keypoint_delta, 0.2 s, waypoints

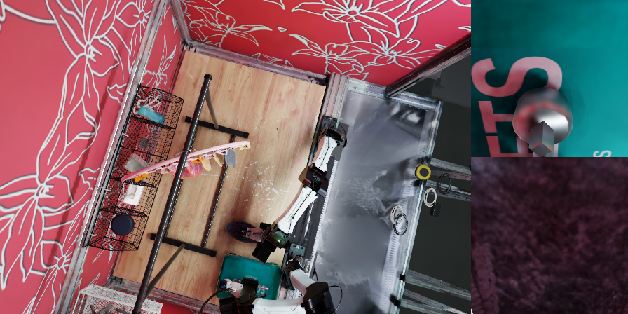R 122 1276 -232, -9 98 -18, 20 20 96, 62. L 55 1242 -425, 8 100 1, 22 -2 98, 9. Camera 1314, 0 100 10, 100 0 0

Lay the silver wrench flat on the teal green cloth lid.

R504517508519509519520496508 L494498498490500518481500481
